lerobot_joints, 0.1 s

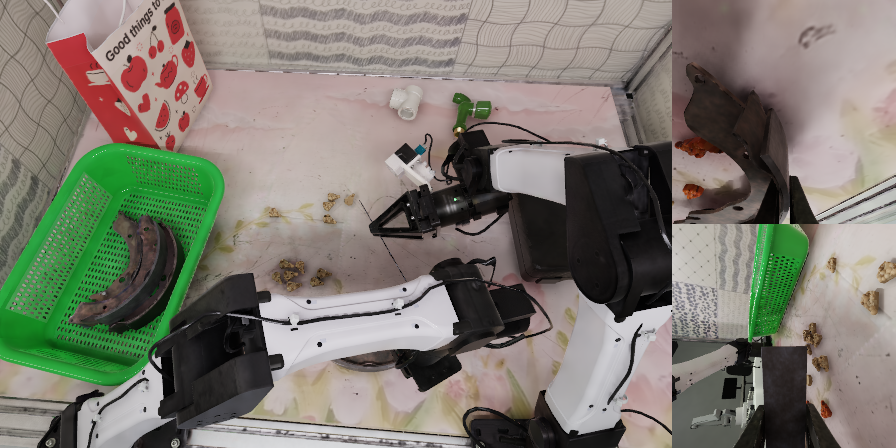R joints 10 117 67 -44 -75 -18, 303 -80 97, -20 95 -26, 27 -20 -94, 26. L joints -75 138 117 -77 -1 -14, 116 -115 35, -4 12 -99, -88 -48 -3, 7. Camera -3 -23 711, 45 2 -89, 1 -100 -2
{"right_j1.pos": 10.5, "right_j2.pos": 116.9, "right_j3.pos": 67.3, "right_j4.pos": -44.1, "right_j5.pos": -75.2, "right_j6.pos": -17.7, "right_grip.pos": 29, "left_j1.pos": -74.6, "left_j2.pos": 138.2, "left_j3.pos": 116.9, "left_j4.pos": -76.8, "left_j5.pos": -1.1, "left_j6.pos": -14.0, "left_grip.pos": 7}

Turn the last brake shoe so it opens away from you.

{"right_j1.pos": 10.5, "right_j2.pos": 116.9, "right_j3.pos": 67.3, "right_j4.pos": -44.1, "right_j5.pos": -75.2, "right_j6.pos": -17.8, "right_grip.pos": 0, "left_j1.pos": -75.6, "left_j2.pos": 138.3, "left_j3.pos": 116.1, "left_j4.pos": -77.0, "left_j5.pos": 0.4, "left_j6.pos": -13.0, "left_grip.pos": 0}
